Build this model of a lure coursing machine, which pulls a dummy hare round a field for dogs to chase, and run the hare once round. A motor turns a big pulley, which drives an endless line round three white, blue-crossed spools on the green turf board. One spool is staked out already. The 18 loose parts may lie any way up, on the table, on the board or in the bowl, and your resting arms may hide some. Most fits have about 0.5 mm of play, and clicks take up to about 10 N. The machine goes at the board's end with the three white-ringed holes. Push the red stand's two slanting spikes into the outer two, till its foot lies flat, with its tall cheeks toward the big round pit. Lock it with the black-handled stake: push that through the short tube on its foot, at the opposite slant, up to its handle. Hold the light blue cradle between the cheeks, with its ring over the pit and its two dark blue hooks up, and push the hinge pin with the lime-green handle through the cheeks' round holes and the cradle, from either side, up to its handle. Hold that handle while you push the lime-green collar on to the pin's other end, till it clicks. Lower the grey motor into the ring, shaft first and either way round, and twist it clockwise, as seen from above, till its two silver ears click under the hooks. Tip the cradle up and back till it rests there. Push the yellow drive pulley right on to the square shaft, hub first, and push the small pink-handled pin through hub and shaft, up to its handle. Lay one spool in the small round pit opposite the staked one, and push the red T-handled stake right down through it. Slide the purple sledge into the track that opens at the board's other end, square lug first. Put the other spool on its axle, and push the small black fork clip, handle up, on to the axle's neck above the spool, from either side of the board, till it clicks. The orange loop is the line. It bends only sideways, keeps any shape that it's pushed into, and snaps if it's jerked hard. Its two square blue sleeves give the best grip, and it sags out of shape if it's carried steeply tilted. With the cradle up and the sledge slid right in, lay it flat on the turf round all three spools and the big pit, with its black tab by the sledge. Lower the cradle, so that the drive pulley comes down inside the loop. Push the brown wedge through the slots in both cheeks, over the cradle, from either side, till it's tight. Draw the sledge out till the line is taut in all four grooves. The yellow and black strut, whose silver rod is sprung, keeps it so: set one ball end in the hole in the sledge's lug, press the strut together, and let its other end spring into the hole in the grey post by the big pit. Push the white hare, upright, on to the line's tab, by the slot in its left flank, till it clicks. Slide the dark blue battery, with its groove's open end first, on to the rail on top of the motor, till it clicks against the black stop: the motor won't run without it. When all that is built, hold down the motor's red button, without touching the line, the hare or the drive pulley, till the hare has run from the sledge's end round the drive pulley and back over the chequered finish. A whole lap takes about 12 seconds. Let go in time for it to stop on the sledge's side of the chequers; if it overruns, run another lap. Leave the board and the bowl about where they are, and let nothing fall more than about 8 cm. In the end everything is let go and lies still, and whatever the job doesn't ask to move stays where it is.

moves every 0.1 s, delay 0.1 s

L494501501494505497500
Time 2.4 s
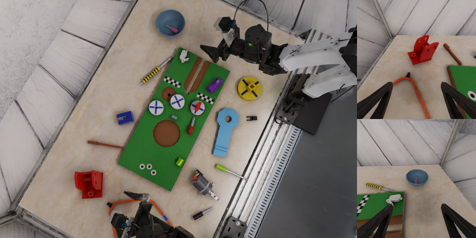C583 R529684349421534551554499584093 L453691199416545530536504593092

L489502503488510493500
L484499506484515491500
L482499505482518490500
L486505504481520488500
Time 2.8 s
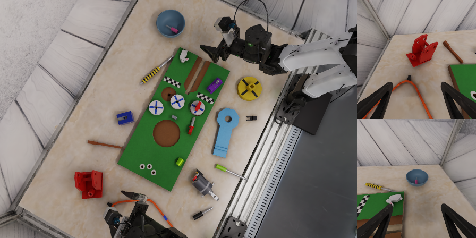C583 R529684349421534551554499584093 L449689200420551532543511590092

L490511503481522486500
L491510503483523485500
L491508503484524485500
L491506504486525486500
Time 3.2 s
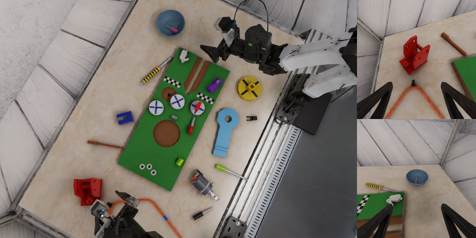C583 R529684349421534551554499584093 L442689201432564536560520578092

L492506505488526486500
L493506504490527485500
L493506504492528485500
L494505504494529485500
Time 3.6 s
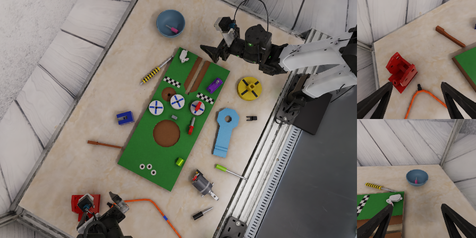C583 R529684349421534551554499584093 L435688202448575541578521560092

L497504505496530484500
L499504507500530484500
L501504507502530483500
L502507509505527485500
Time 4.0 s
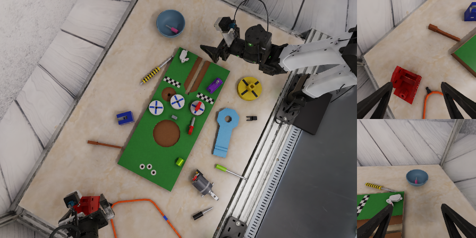C583 R529684349421534551554499584093 L427687203468581548592515537092

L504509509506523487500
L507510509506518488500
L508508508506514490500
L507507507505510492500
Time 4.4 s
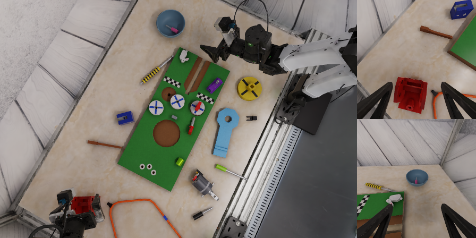C583 R529684349421534551554499584093 L423688206484582555598507518092

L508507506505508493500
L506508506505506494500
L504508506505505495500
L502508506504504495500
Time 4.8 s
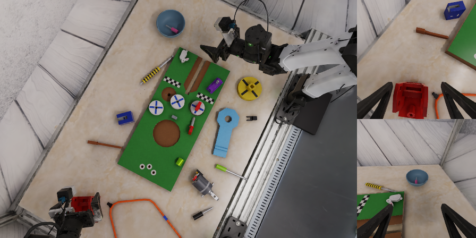C583 R529684349421534551554499584093 L423690207491581558599504511092

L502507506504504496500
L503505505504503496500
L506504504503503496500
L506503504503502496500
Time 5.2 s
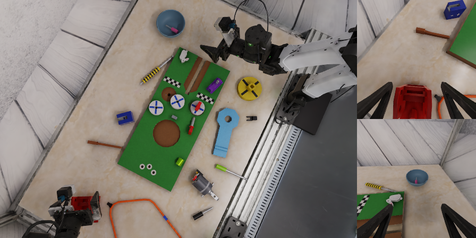C583 R529684349421534551554499584093 L422692208492580559600503509092

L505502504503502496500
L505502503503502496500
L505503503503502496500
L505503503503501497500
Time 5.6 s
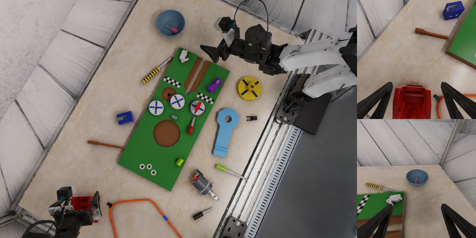C583 R529684349421534551554499584093 L422691209493580560600502508092

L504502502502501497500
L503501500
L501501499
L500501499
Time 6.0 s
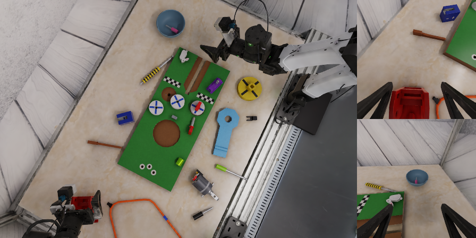C583 R529684349421534551554499584093 L423692209496579561600500507092

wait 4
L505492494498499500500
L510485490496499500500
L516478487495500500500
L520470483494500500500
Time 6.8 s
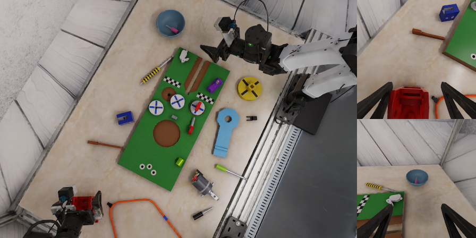C583 R529684349421534551554499584093 L424693209497579561600498507092

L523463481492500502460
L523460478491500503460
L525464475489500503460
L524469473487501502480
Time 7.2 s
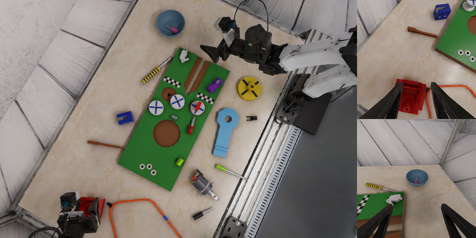C583 R529684349421534551554499584093 L429686204498582557600497507049

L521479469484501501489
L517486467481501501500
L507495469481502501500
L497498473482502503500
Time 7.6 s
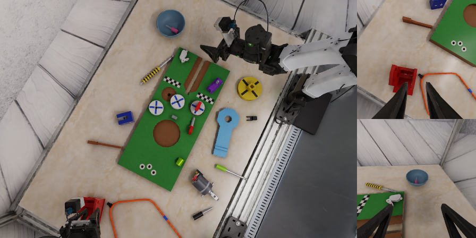C583 R529684349421534551554499584093 L434683197500588547600496507034

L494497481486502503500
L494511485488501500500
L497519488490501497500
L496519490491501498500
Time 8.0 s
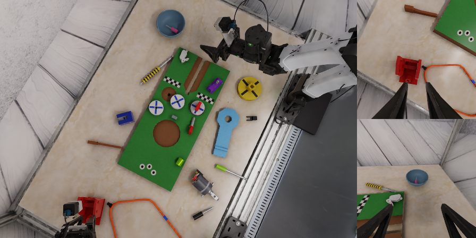C583 R529684349421534551554499584093 L431682193497593538600501505034

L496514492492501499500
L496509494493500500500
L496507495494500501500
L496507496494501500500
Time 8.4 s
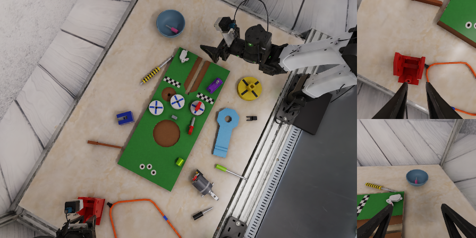C583 R529684349421534551554499584093 L430687191499594534600499505034

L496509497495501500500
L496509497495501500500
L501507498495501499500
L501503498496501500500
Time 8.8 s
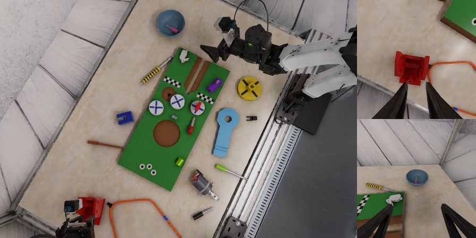C583 R529684349421534551554499584093 L428689191499595532600499505034

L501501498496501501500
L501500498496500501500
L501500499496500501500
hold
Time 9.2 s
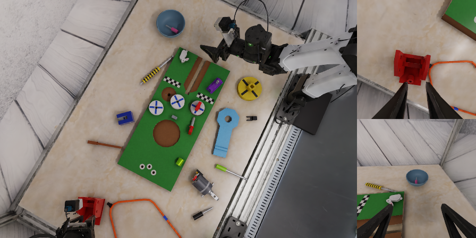C583 R529684349421534551554499584093 L428690190499595530600499504034

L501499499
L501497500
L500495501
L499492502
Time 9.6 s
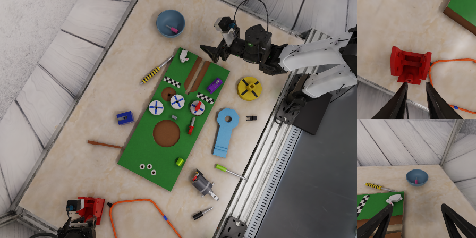C583 R529684349421534551554499584093 L428692189500596528600498505034

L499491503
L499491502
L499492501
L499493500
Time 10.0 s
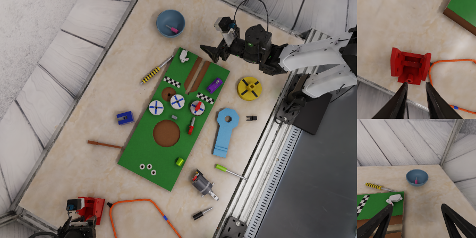C583 R529684349421534551554499584093 L428691189500596528600499504034

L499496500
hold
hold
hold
